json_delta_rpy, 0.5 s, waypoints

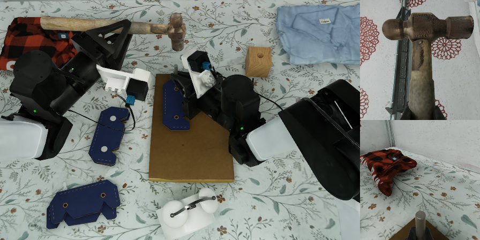R 448 -3 76, 71 69 -15, 69 -72 -1, 7. L 444 93 225, 76 -64 13, 16 -1 -99, 23. Camera 3 -1 696, 48 -1 -88, 0 -100 1

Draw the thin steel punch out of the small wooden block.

{"right": {"position": {"x": -2.0, "y": 0.0, "z": 2.0}, "rotation": {"roll": 0.8, "pitch": -0.5, "yaw": 0.0}, "grip": 0.01}, "left": {"position": {"x": 4.0, "y": -4.0, "z": -26.0}, "rotation": {"roll": 1.5, "pitch": 3.7, "yaw": -0.1}, "grip": 0.00}}
